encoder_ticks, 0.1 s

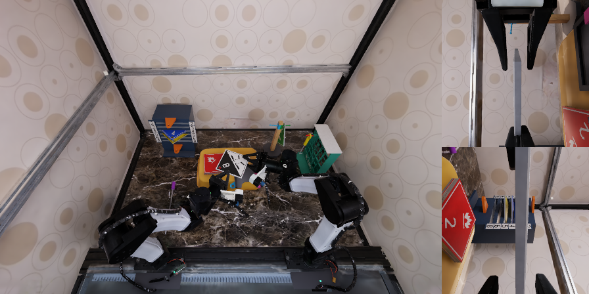R joints 16 101 43 57 -57 -91, 366 -58 199, 32 95 -1, 0 1 100, 31. L joints -51 83 23 60 -19 91, 291 29 200, 84 -54 0, 0 0 -100, 5. Camera -123 54 879, 64 0 -77, -1 -100 -1
2229,3194,2538,2697,1405,1015,31,1464,2990,2315,2730,1832,3080,5

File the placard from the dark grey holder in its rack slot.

2229,3194,2539,2697,1399,1017,0,1464,2990,2315,2728,1832,3079,0
